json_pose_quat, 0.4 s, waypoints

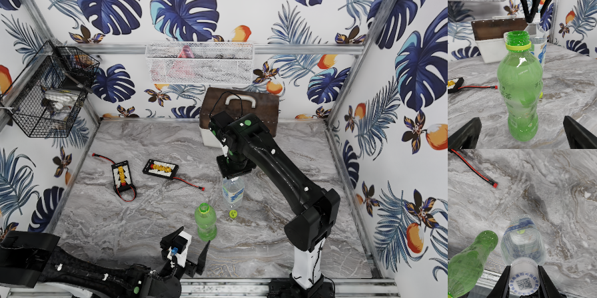R 296 -91 231, 15 4 -99, 35 -94 1, 29. L 125 29 145, 88 -44 -16, -45 -89 -3, 91. Camera -122 -60 885, 62 0 -78, 0 -100 0
{"right": {"position": [0.296, -0.091, 0.231], "rotation": [0.009, -0.981, -0.175, -0.077], "gripper": 0.029}, "left": {"position": [0.125, 0.029, 0.145], "rotation": [0.140, 0.739, -0.186, 0.633], "gripper": 0.091}}

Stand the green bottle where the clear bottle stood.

{"right": {"position": [0.296, -0.091, 0.230], "rotation": [0.010, -0.981, -0.177, -0.080], "gripper": 0.019}, "left": {"position": [0.133, 0.022, 0.121], "rotation": [0.150, 0.708, -0.169, 0.669], "gripper": 0.092}}
